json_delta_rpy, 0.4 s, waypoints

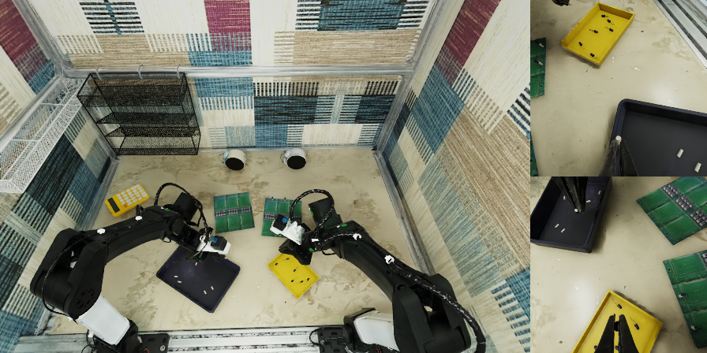R 231 -120 106, 15 69 -71, 93 -34 -13, 4. L 225 67 79, -20 -70 -69, -94 34 -8, 3. Camera -127 -61 884, 63 -1 -77, -3 -100 -1

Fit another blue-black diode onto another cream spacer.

{"right": {"position": {"x": 25.7, "y": 43.1, "z": 51.3}, "rotation": {"roll": 22.7, "pitch": -12.1, "yaw": 4.8}, "grip": 0.00}, "left": {"position": {"x": 34.0, "y": -31.7, "z": 21.9}, "rotation": {"roll": -21.6, "pitch": 7.2, "yaw": 4.5}, "grip": 0.00}}
